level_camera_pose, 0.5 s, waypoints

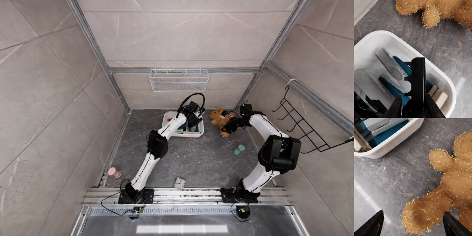R 370 658 467, -36 87 34, 69 0 72, 79. L 154 664 520, 47 82 34, 58 0 -81, 29. Camera 801, 0 76 64, 100 0 0
R593664367464587534569500572079 L539666380547582534558500419029

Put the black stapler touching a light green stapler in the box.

R593665367464587533569501572080 L539670381548581533558499418000
